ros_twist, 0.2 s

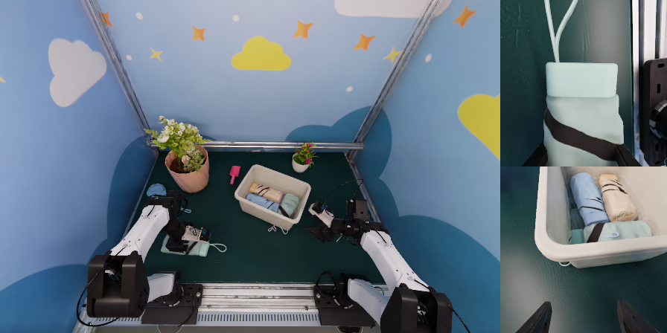R 230 -213 124, 41 64 -65, 84 -54 -1, 60. L 149 264 94, -13 -24 -96, -99 10 11, 50. Camera -140 40 882, 66 -1 -75, 1 -100 1

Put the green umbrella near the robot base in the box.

right_twist: {linear: {x: 0.000, y: 0.000, z: 0.000}, angular: {x: 0.00, y: 0.00, z: 0.00}}
right_gripper: {position: 0.060}
left_twist: {linear: {x: 0.000, y: 0.000, z: 0.000}, angular: {x: 0.00, y: 0.00, z: 0.00}}
left_gripper: {position: 0.009}
